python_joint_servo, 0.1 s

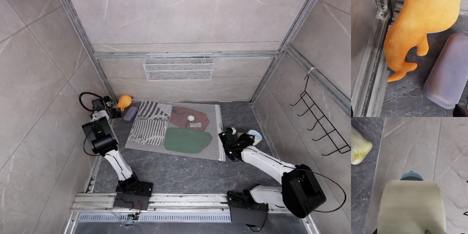R joints 32 75 38 -27 72 -27, 284 -319 170, 59 -75 -28, 18 -21 96, 49. L joints 36 109 76 -16 15 15, 437 564 117, 67 15 -73, 25 -97 3, 90. Camera -156 45 884, 62 8 -78, 11 -99 -1
right.servo_j([0.553, 1.306, 0.657, -0.476, 1.263, -0.476])
right.gripper.move(0.049)
left.servo_j([0.633, 1.906, 1.330, -0.282, 0.270, 0.264])
left.gripper.move(0.090)

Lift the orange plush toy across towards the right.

right.servo_j([0.502, 1.481, 0.829, -1.151, 1.261, 0.231])
right.gripper.move(0.007)
left.servo_j([0.656, 2.087, 1.400, -0.128, 0.354, 0.378])
left.gripper.move(0.091)
